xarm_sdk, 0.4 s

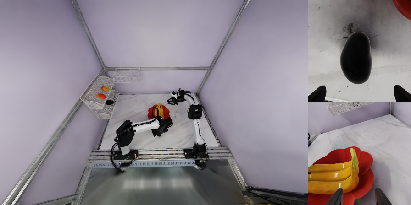R 492 -110 129, -5 96 -27, 97 -2 -26, 42. L 167 9 79, 11 -1 -99, 32 -95 4, 88. Camera -135 64 872, 64 -1 -77, -2 -100 0
right.set_servo_cartesian([492.2, -110.2, 128.6, -136.3, -68.2, 47.3])
right.set_gripper_position(379)
left.set_servo_cartesian([167.3, 9.3, 79.2, 177.6, -6.1, 18.8])
left.set_gripper_position(797)

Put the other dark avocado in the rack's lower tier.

right.set_servo_cartesian([503.8, -160.5, 143.8, -136.3, -69.0, 42.3])
right.set_gripper_position(385)
left.set_servo_cartesian([174.0, 13.9, 47.7, 180.3, -6.2, 21.1])
left.set_gripper_position(793)
